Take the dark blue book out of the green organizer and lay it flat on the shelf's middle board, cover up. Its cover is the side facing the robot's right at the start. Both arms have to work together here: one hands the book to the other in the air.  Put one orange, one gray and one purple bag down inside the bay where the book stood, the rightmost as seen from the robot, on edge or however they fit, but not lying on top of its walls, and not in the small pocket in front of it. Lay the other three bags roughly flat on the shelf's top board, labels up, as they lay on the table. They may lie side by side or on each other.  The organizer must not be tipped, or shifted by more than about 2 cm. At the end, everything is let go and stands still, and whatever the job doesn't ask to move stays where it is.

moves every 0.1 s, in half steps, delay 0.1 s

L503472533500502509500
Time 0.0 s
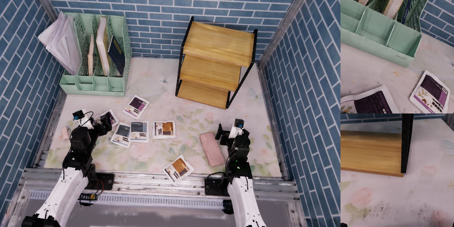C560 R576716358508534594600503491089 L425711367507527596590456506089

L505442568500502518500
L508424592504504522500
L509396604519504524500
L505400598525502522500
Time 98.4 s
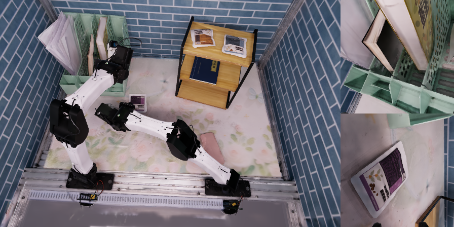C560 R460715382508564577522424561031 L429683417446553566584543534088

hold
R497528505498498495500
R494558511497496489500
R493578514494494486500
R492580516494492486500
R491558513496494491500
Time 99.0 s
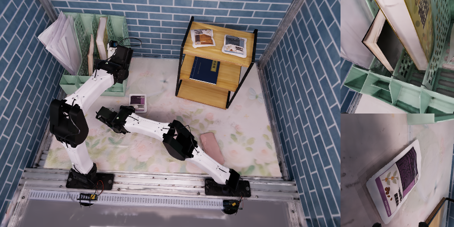C560 R460727382512565575514424564031 L429683417446553566584543534088

R489538512497494496500
R489522512498496499500
R487518511
R489516512497498501500
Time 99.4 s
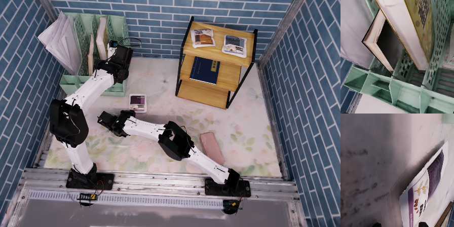C560 R460734382514565574510424565031 L429683417446553566584543534088

R490520511
R493522510
R497526505494498499500
R500528513494498499500
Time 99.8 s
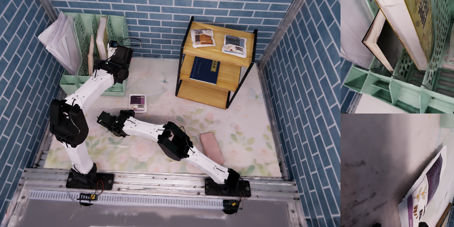C560 R459734383514564575511423563031 L429683417446553566584543534088

R500528521492496498500
R503528529492496498500
R506528537491496500500
R508528540489498499500
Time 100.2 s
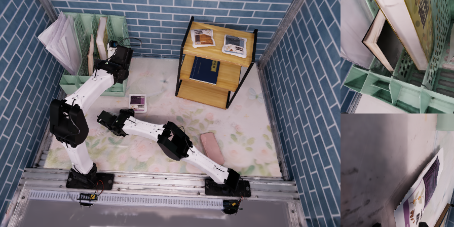C560 R458734386514563577511422562031 L429683417446553566584543534088

R508528540489496499500
R509530539488496498500
R509530534488496496500
R505528525488496498500
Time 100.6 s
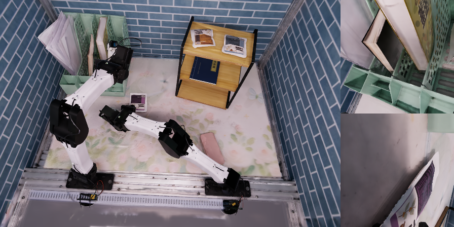C560 R459734392514563577512422562031 L429683417446553566584543534088

R507528513488494496500
R507526504487494495500
R506524501488494496500
R507524499486496497469
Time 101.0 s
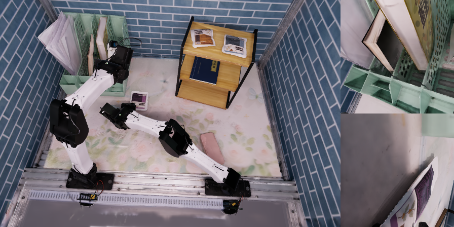C560 R459734394514562577512422561031 L429683417446553566584543534088

R507524499488496498469
R506520501489496499488
R504522500487496500491
R504522500487496500492
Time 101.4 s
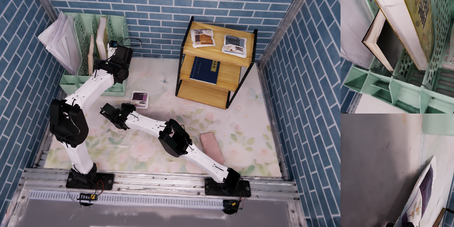C560 R460734394515561577510421561009 L429683417446553566584543534088

R503522499486496502492
R502500496488496505492
R500478496491496509492
R497438492494496515492
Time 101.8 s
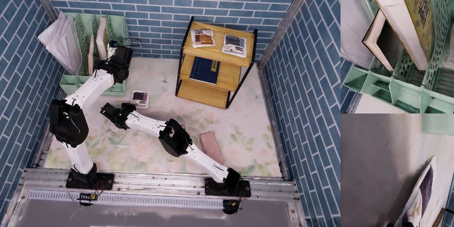C560 R460734395515562577510422561008 L429683417446553566584543534088

R496402491500498521492
R492368489505498525492
R489344487513498527493
R486374488512500524494
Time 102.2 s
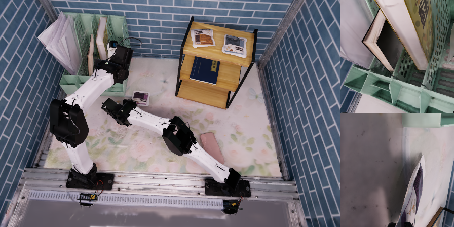C560 R462723394510564576514424563004 L429683417446553566584543534088

R486410488511500517500
R489442492510502512500
R491448495511502508500
R491444500513504509500
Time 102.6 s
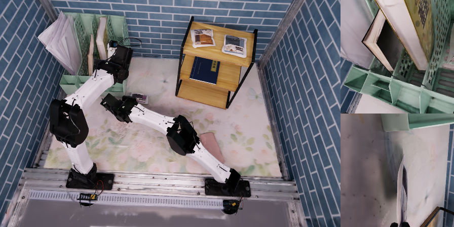C560 R461719393506566575516426565002 L429683417446553566584543534088

R489444499513502509499
R491446500513504509499
R491446500513502509499
R492450503512502507499
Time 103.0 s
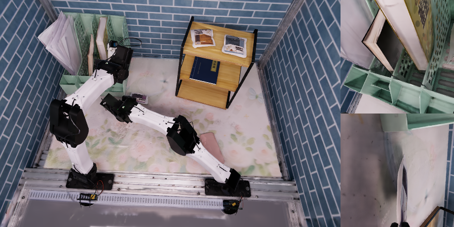C560 R461717393506565575517425564002 L429683417446553566584543534088

R495460504511502506499
R498478508507502504499
R501496507
R500506504
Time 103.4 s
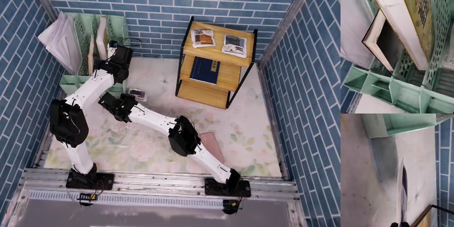C560 R460711393505562578520423560002 L429683417446553566584543534088

R500508504
R501508503
R502508501
R500508500
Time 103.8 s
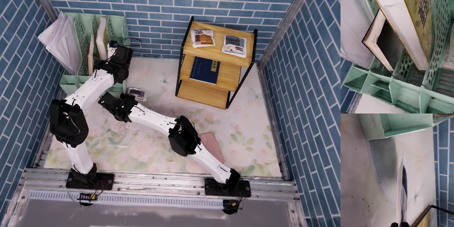C560 R459711393504561579521422559002 L429683417446553566584543534088

R501510498
R501510498
R501510498
R501510498
R534484477497502496499
R568460457498504495499
R596428442500506496499
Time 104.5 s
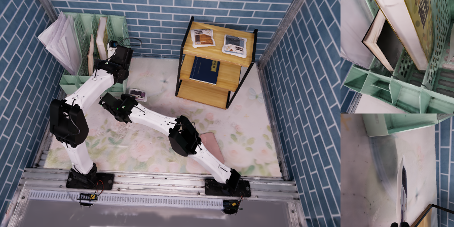C560 R465714390508564577516423562002 L429683417446553566584543534088

R596388446509506505499
R591376451516506508499
R590388453516506504499
R589402456517504498499
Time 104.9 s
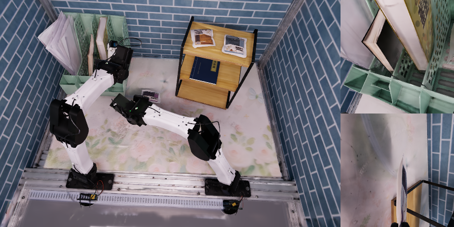C560 R481695381509560579518421558002 L429683417446553566584543534088

R589408459519504494499
R591404460521502491499
R589394463523500490499
R588386465525498486499
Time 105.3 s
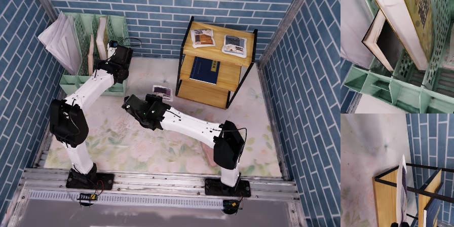C560 R496680375511553584518415550002 L429683417446553566584543534088

R587386467526496484499
R584386469526494484499
R581388470527494483499
R581388479526492484499
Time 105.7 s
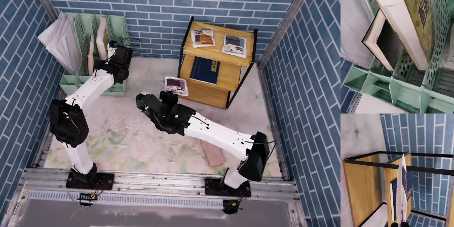C560 R510661369510540591513409539002 L429683417446553566584543534088

R582390486526492484499
R588396505524490483499
R593400524524492485499
R580424542518490487499
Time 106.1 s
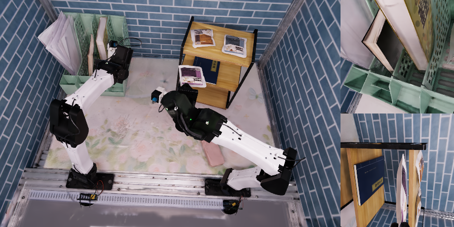C560 R527644368510527596508404526002 L429683417446553566584543534088

R556444552513484489499
R536462557509480491499
R506478544504480493499
R504480548505478496499
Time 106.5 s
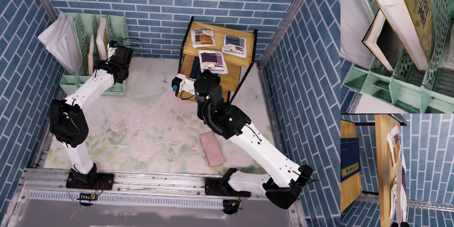C560 R541637376512522597504402521002 L429683417446553566584543534088

R510480555505478498499
R527474569507480499499
R511478553506482501499
R499480558506480501499
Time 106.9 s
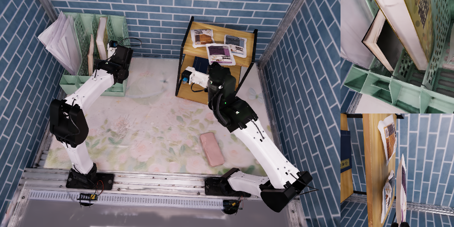C560 R549636384511521597501402521002 L429683417446553566584543534088

R497476566508478502499
R515470580510482503499
R507470560510484503499
R489474564510482503499
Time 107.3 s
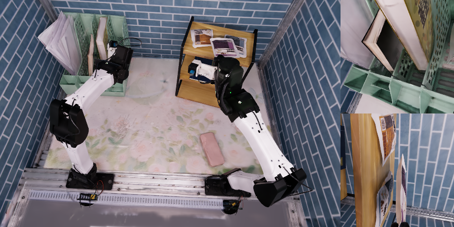C560 R554637394509522597500403523002 L429683417446553566584543534088

R480478573512482504499
R483482593512486504499
R489484573510490503499
R485496567510488503499
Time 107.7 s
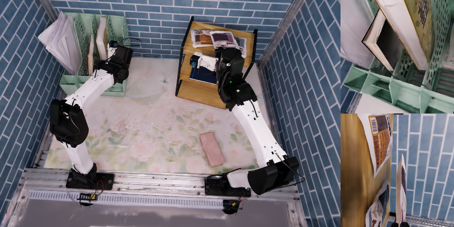C560 R554639405506523597499403523001 L429683417446553566584543534088

R483502563512488504499
R486496553512490504499
R485510542510492503499
R485514528510492503499
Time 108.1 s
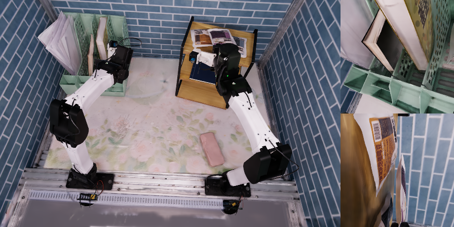C560 R553642412505523597499403523001 L429683417446553566584543534088

R487510520504492505514
R489510517495492504506
R489502517486494504514
R489500517479494505508
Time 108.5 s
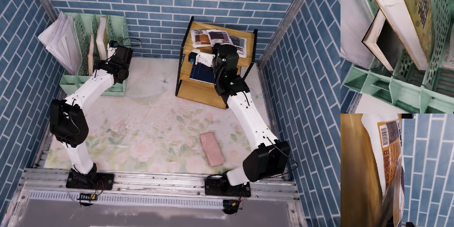C560 R553644413504523597499403523010 L429683417446553566584543534088

R491502518473494504522
R493514514468494506515
R491524491471494503508
R490530468478494504500
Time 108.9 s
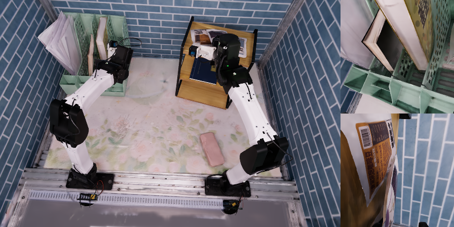C560 R553640415504532595500405532031 L429683417446553566584543534088

R489516440485494503500
R491488423491494504500
R488476437497494505500
R492464433499496506513
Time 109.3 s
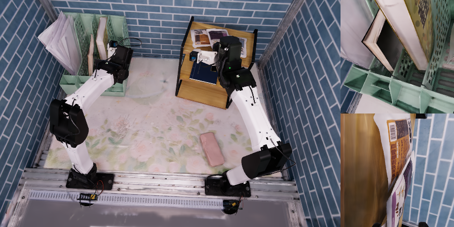C560 R553639405502536593499407536031 L429683417446553566584543534088

R496464426495498504513
R497472428494498503529
R500470435496498503523
R504474450498500504512
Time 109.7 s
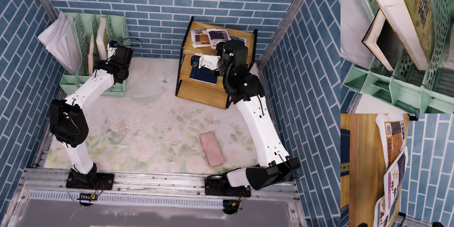C560 R553634395501537593499407537066 L429683417446553566584543534088

R501486469
R499490477498500504523
R497492480498498504523
R498488478500498504512
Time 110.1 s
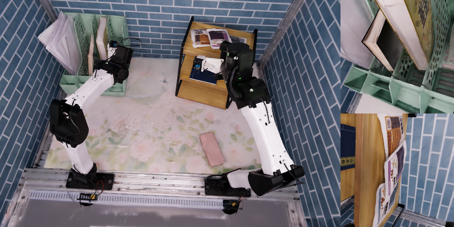C560 R554633390503538592499408538088 L429683417446553566584543534088

R498484478
R495484479
R495484479
R495486484
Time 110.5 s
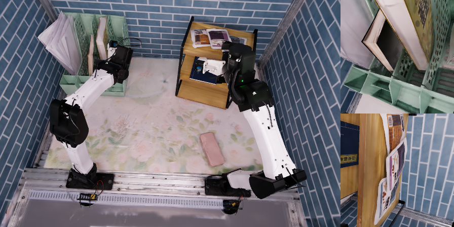C560 R555632388503538592499408538088 L429683417446553566584543534088

R495486488
R495488493
R493488496
R493488496
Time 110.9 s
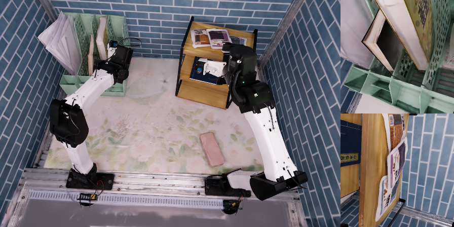C560 R555632386503539592499408539088 L429683417446553566584543534088

R493488496
R492490498
R494496499
R496500500
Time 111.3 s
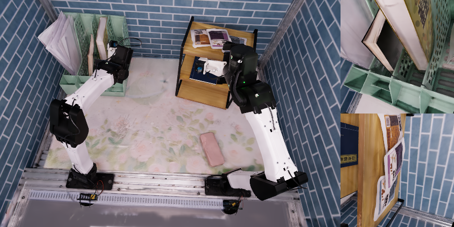C560 R555630386502538593500407538088 L429683417446553566584543534088

hold
hold
hold
hold
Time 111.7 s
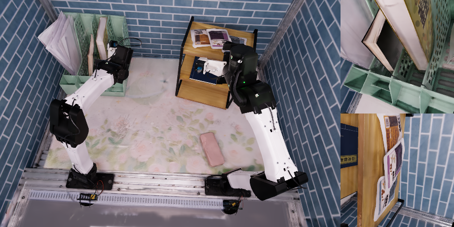C560 R555630386502538593500407538088 L429683417446553566584543534088

hold
hold
hold
hold
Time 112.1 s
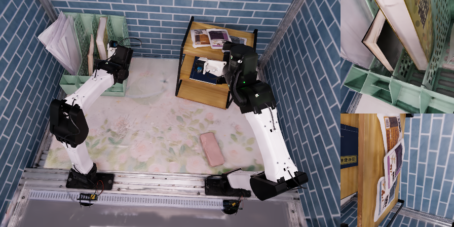C560 R554630386501538593500407538088 L429683417446553566584543534088

hold
hold
hold
hold
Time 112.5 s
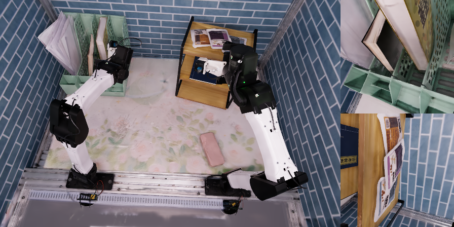C560 R554630386501538593500407538088 L429683417446553566584543534088

done
